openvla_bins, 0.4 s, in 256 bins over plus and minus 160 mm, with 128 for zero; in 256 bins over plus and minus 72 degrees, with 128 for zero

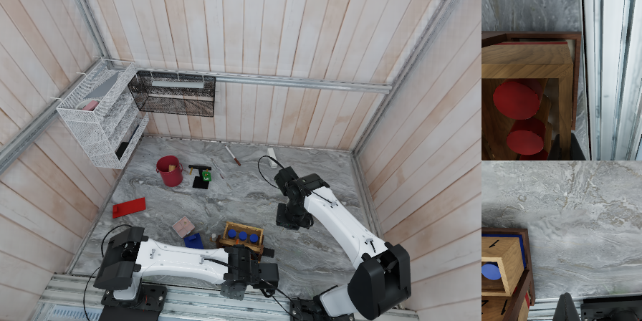R 161 222 762, -2 64 77, 98 18 -12, 0. L -19 369 706, -6 50 87, -23 84 -50, 7. Camera 880, 2 -64 -77

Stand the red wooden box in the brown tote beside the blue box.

128 128 128 128 128 128 0 131 132 123 128 128 128 0
